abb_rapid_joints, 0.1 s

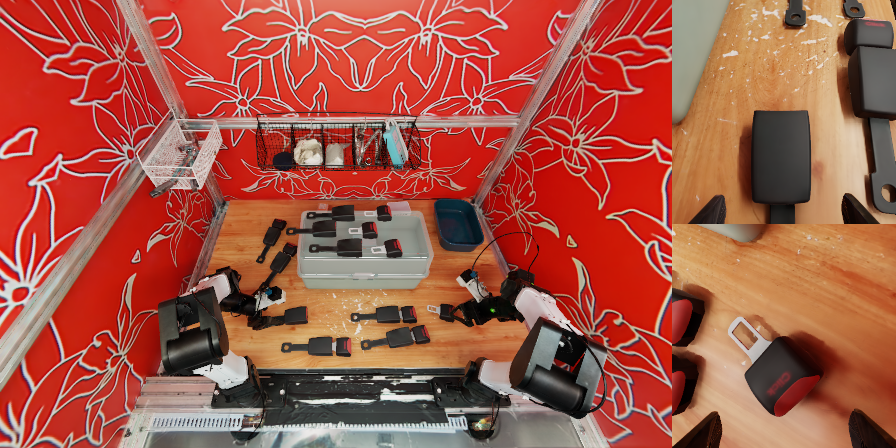R joints -29 75 39 -51 -31 -53, 212 -326 62, 29 43 -86, 45 -85 -28, 73. L joints 18 89 41 -57 48 110, 209 241 63, 7 -76 -64, -100 -9 1, 69. Camera -129 66 887, 65 0 -76, 0 -100 0
T_ROB_R: MoveAbsJ [-29.3,75.3,38.5,-51.2,-30.9,-53.4], vmax, fine, tool0;
T_ROB_R: g_MoveTo 73.3;
T_ROB_L: MoveAbsJ [18.4,89.2,41.5,-56.8,48.1,109.6], vmax, fine, tool0;
T_ROB_L: g_MoveTo 69.2;

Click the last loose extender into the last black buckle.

T_ROB_R: MoveAbsJ [-32.0,81.5,42.7,-55.3,-36.9,-81.6], vmax, fine, tool0;
T_ROB_R: g_MoveTo 73.7;
T_ROB_L: g_MoveTo 70.2;
